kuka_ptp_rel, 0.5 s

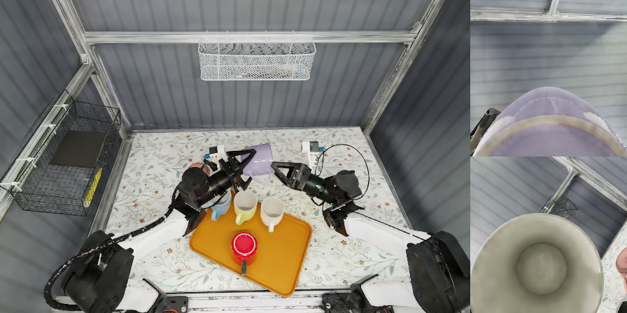R joints 22 78 35 57 -41 67, 309 -58 301, 42 89 19, 54 -8 -84, 97. L joints -34 81 43 48 24 -96, 322 5 312, 51 -85 15, -5 14 99, 84. Camera -118 60 882, 63 -1 -78, -2 -100 -1

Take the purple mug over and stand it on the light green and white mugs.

R: PTP_REL {A1 1.51, A2 2.09, A3 3.07, A4 -1.52, A5 1.14, A6 -0.80}
R: GRIP(97.3)
L: PTP_REL {A1 0.00, A2 0.00, A3 0.05, A4 -0.12, A5 -0.26, A6 -0.03}
L: GRIP(43.3)
